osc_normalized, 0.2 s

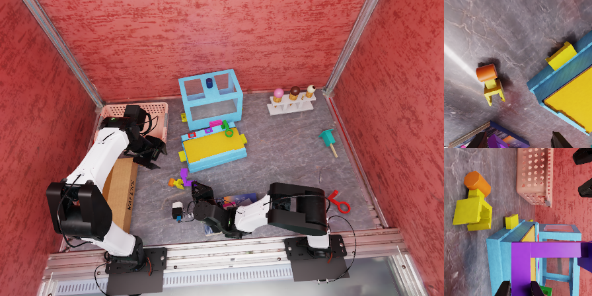R 223 99 88, 85 45 -28, 30 3 95, 13. L 308 215 144, 9 -30 -95, 87 -45 22, 48. Camera -119 4 887, 53 -1 -85, -6 -100 -2

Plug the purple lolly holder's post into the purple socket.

[-0.002, 0.002, -0.005, -0.002, 0.008, 0.006, 1.00, -0.056, -0.074, -0.034, -0.172, 0.235, 0.167, -0.09]
